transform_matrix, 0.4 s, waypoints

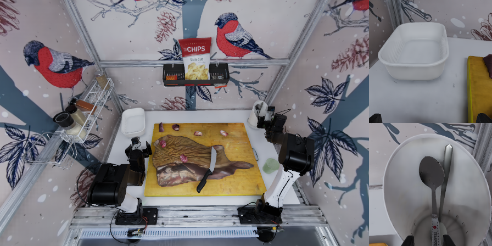R 546 -451 128, 93 -4 -36, -6 -100 -4, 25. L 357 340 106, 94 25 -24, 25 -97 -3, 85. Camera -126 62 876, 65 0 -76, -1 -100 -1
right matrix: 0.353 -0.062 0.934 0.546 -0.061 -0.997 -0.043 -0.451 0.934 -0.042 -0.356 0.128; gripper: 0.025
left matrix: 0.239 0.247 0.939 0.357 0.035 -0.969 0.246 0.340 0.970 -0.026 -0.240 0.106; gripper: 0.085

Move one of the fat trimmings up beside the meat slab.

right matrix: 0.227 -0.058 0.972 0.510 -0.024 -0.998 -0.054 -0.440 0.974 -0.011 -0.228 0.206
left matrix: 0.238 0.247 0.939 0.357 0.035 -0.969 0.246 0.340 0.971 -0.026 -0.240 0.106
